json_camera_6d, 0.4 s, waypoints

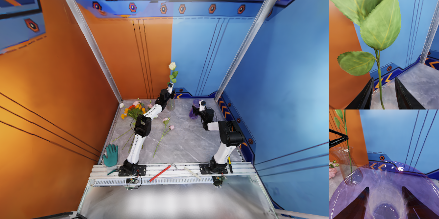R 303 -35 951, -28 -69 67, 96 -22 17, 69. L 76 -194 962, 47 -67 57, 88 41 -24, 44. Camera 878, -1 -64 -77
{"right": {"position": [0.303, -0.035, 0.951], "rotation": [-0.029, -0.691, -0.722, 0.961, -0.219, 0.171], "gripper": 0.069}, "left": {"position": [0.076, -0.194, 0.962], "rotation": [0.077, -0.619, -0.782, 0.877, 0.415, -0.242], "gripper": 0.044}}

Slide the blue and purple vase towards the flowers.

{"right": {"position": [0.301, -0.050, 0.931], "rotation": [-0.029, -0.692, -0.722, 0.960, -0.222, 0.174], "gripper": 0.028}, "left": {"position": [0.054, -0.169, 0.926], "rotation": [0.082, -0.628, -0.774, 0.877, 0.414, -0.244], "gripper": 0.045}}
